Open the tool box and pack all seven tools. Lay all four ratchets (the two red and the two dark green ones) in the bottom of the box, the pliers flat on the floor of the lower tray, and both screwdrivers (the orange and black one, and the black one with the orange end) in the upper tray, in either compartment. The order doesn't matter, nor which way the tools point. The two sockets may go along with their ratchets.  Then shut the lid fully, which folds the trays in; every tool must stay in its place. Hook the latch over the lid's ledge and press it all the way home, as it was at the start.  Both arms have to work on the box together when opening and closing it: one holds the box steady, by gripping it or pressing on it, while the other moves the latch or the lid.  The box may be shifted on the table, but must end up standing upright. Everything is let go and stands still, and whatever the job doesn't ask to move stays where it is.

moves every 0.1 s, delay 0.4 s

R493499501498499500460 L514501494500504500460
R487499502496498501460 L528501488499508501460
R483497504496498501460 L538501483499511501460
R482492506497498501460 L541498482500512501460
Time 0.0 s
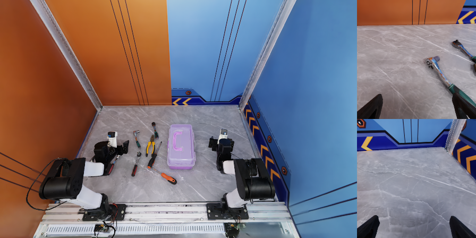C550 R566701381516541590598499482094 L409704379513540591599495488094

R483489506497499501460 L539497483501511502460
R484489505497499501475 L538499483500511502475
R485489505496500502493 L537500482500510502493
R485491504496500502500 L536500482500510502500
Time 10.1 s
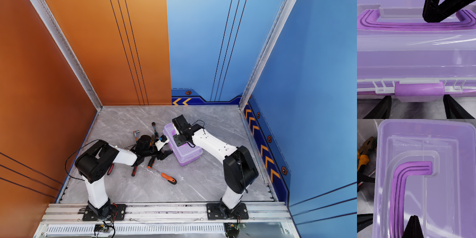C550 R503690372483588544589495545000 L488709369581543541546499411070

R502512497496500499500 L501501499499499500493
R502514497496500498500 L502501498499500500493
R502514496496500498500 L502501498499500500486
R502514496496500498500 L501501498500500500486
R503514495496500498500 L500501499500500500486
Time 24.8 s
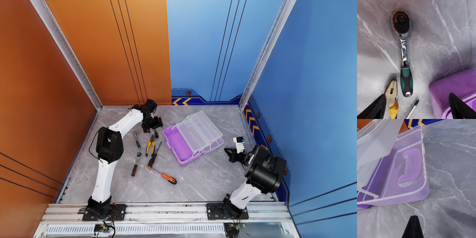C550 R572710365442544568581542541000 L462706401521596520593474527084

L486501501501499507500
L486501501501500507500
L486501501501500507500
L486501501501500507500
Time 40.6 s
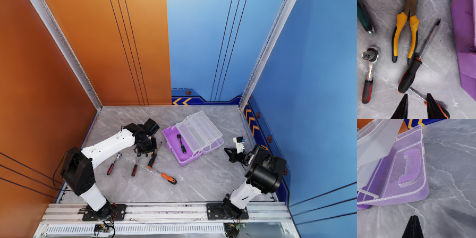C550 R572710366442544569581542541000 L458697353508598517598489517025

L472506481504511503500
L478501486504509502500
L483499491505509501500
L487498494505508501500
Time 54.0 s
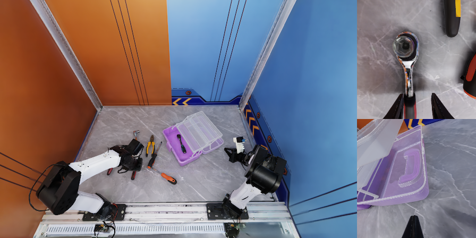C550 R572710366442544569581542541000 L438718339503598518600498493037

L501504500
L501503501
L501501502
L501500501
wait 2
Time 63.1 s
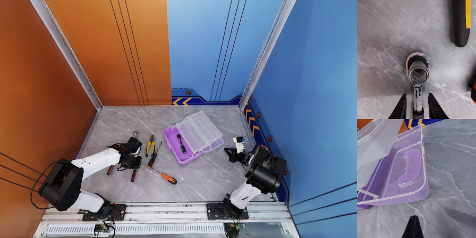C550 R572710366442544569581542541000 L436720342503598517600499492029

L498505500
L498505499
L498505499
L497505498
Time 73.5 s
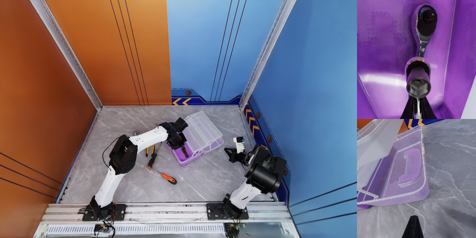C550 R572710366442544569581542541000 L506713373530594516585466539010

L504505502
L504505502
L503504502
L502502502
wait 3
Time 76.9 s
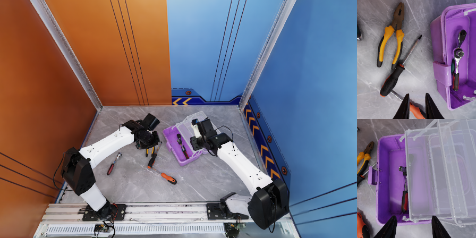C550 R519678361474583550593507536046 L464689361518595526592474528022

R476494517502512500500 L467507482499508506500
R475496517502512500500 L464510481498510506500
R466498520502512499500 L455514478497510507500
R474498516503510499500 L466510482498508505500
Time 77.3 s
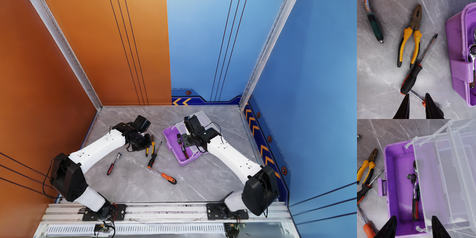C550 R509678364478584550595508530046 L453690358516595525595478523022

R476500516503511499500 L469510481498509505500
R475501517503512500500 L467513479497510506500
R466503520503512500500 L458517477497510507500
R475502516503509500500 L468513481497508505500
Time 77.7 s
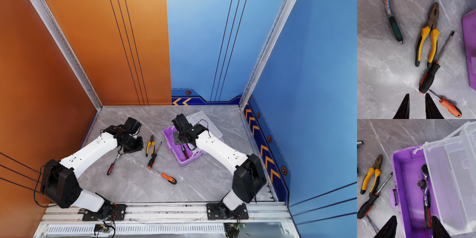C550 R498679367481585549597508524047 L441692355513596524597482517022

R476506514503509499500 L470513481498509505500
R475506515503510499500 L469515481497510505500
R467509520503511499500 L460519478497510506500
R476508515503509499500 L471514482497509505500
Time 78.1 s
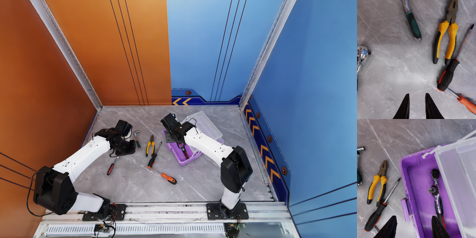C550 R488682370484586549598508518047 L431695351511597522598487511022

R477510513503509498500 L473514482498510505500
R476509514503510498500 L471516482498511505500
R467510518504511499500 L462520479497510505500
R478509514503509499500 L472515482497509504500
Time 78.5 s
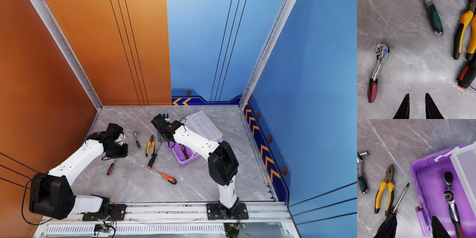C550 R478687373486587548599509512047 L420699348508598520599491506022

R479514510502509498500 L474515484498510504500
R478514512502509497500 L472516483498511504500
R472514516503510498500 L467518480497511505500
R482514513503509497500 L475515482497510504500
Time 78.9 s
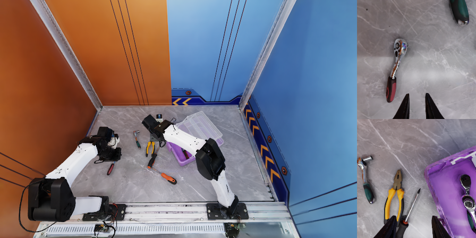C550 R469691377489587548599509507047 L409703345505598518600495500022

R492518506502507496500 L490510487498509503500
R499517504503506496500 L498507490499506501500
R499516507504505497500 L501506490498504501500
R498515508505505498500 L502506489
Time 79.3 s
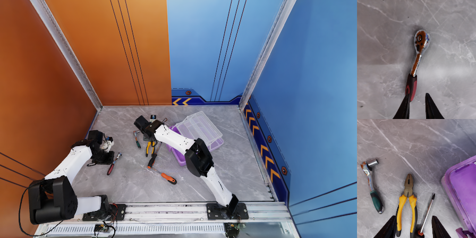C550 R459696380491587548599510501047 L400706342503598517600498493022

R497515509505504498500 L502505489
R497514508505504498500 L502505489
R497514507505504498500 L502505489
R497513507505503498500 L502505489
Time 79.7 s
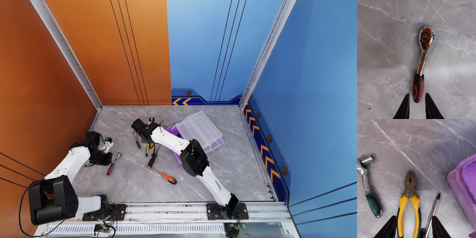C550 R459701379493588546600508499047 L399707342503598518599500488022

R497513507505503498500 L502505489
R498513507505503498500 L502505490
R500512507504503497500 L502503493
R501510506504503497500 L501502495
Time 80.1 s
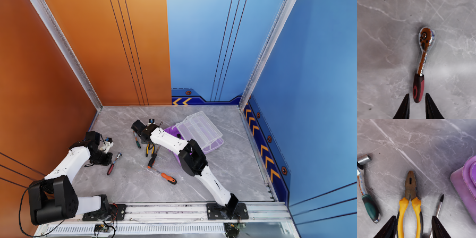C550 R457704380493588546600509498047 L399707342503598518599500487022

R501507506504503497500 L500502496
R501504506505503498500 L500501496
R501503506505503498500 L500501496
R501503506505503498500 L500502496
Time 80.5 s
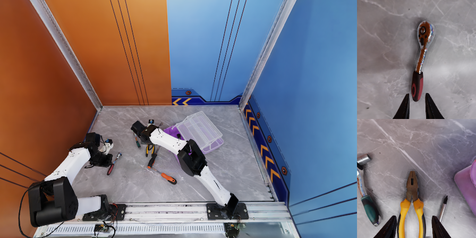C550 R457706380493588546600509498047 L399708341503598517599499487022

R501504506505503497500 L500501496
R501504506505503497500 L501501496
R501504506505503497500 L501502496
R501503506505503497500 L500502496
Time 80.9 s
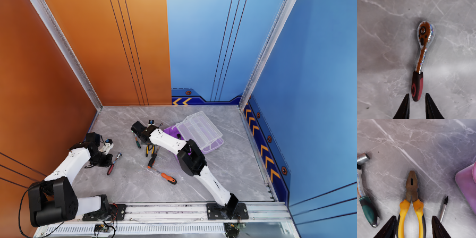C550 R457706380493588546600509497047 L399708341503598517599499487022

R501503506505503498500 L500501496
R501502505504502498500 L500501496
R500499505504502499500 L501501496
R501500505504502499500 L500501496
R501500505504502499500 L500501496
R501500505503502499500 L500501496
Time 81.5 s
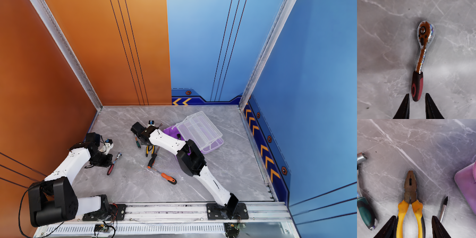C550 R457707380495588547600508497047 L399708341503598517599499487022

R501500504503502499500 L501501496
R501500504503502498500 L501501496
R501500504503502498500 L500501497
R501500504503502498500 L500502497
R501499504503502499500 L500502497
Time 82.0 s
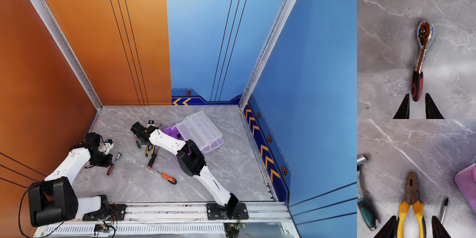C550 R457708380495588548600508496047 L399708340503599517599499487022

R501498504503501499500 L500502497
R501498504503501499500 L500502497
R501498503503501499500 L500502497
R501498503 L500501497
R500498503 L500501498
R500499503
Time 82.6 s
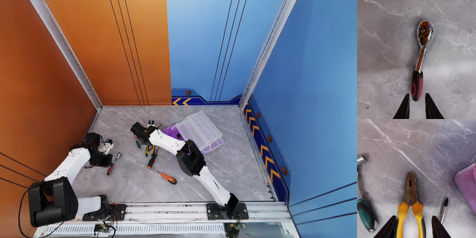C550 R457708381495588548600507496047 L399708340503599517599499487022

R500499503
R500499503
R496509510502499499500
R492518517502497499500
R491521519502497500500
R493521517502496500500
R496514517502497500500
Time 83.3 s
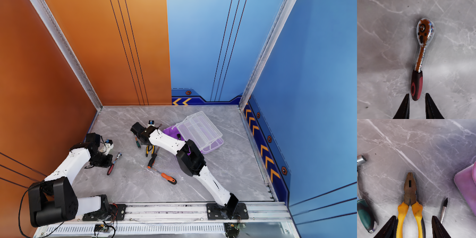C550 R457708381496587549600507496047 L399708340503599516599499487022

R496509518502498501500
R496505515
R497505512
R498505510
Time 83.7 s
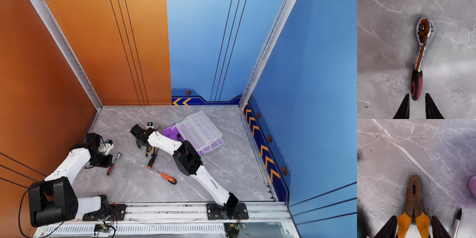C550 R454716384496587549600505498047 L399708340503599516599499487022

R499505510
R500507510
R499508510
R499508511
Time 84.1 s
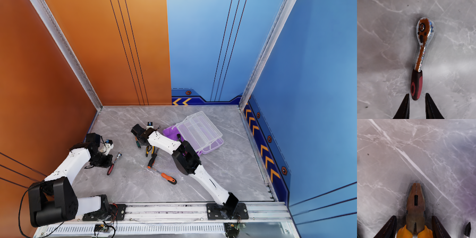C550 R453718387496587550600506499047 L399708340503599516599499487022

R498505509
R499505507
R500506505
R501506505
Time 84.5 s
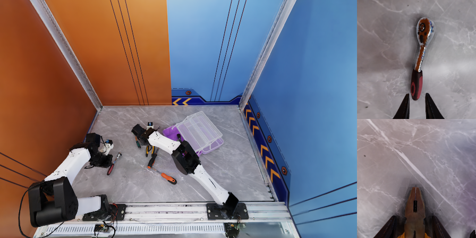C550 R453720388496586550600506499047 L399708340503599516599499487022

R501506505
R501506505
R501506504
R501506505
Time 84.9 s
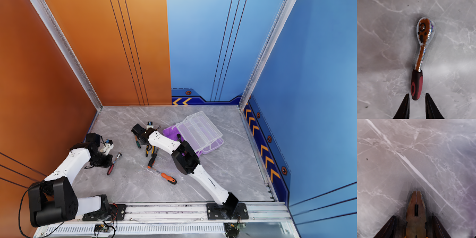C550 R453720389495586551600506499047 L399708340503599516599499487022

R501506504
R501506504
R501506504
R501506504
R501506504
R501506504
R501506504
R501506502
R501506501
R502506499
R502506499
R502506499
R502506499
